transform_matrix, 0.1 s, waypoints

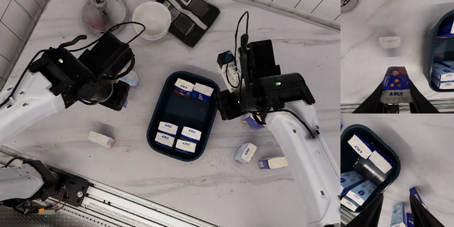R 359 -85 113, 13 20 -97, 66 -75 -6, 52. L 276 198 127, 19 -1 -98, -4 -100 1, 41. Camera 145 0 751, 20 7 -98, 34 -94 0
right matrix: 0.739 0.661 0.134 0.359 0.634 -0.748 0.197 -0.085 0.230 -0.060 -0.971 0.113; gripper: 0.052
left matrix: 0.981 -0.042 0.190 0.276 -0.039 -0.999 -0.015 0.198 0.191 0.007 -0.982 0.127; gripper: 0.041

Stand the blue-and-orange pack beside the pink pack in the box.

right matrix: 0.859 0.475 0.191 0.359 0.453 -0.879 0.149 -0.108 0.239 -0.041 -0.970 0.129; gripper: 0.053
left matrix: 0.986 -0.029 0.163 0.288 -0.030 -1.000 0.004 0.159 0.163 -0.009 -0.987 0.156; gripper: 0.035
